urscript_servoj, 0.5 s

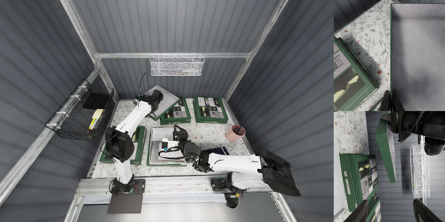R joints 67 84 39 39 47 -80, 264 14 232, 93 35 -10, 13 -7 99, 61. L joints -24 111 107 -69 -36 -65, 432 226 210, 45 45 -77, 72 -69 2, 2. Camera -46 68 798, 63 0 -78, -1 -100 -1
servoj([1.1725, 1.4650, 0.6825, 0.6878, 0.8161, -1.4021]) # right
rq_move(82) # right
servoj([-0.4128, 1.9407, 1.8757, -1.2064, -0.6347, -1.1317]) # left
rq_move(250) # left

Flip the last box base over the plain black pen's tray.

servoj([1.1196, 1.6306, 0.7978, 0.8713, 0.7020, -1.6105]) # right
servoj([-0.4849, 1.8616, 1.9028, -1.0870, -0.4820, -0.6675]) # left
rq_move(255) # left
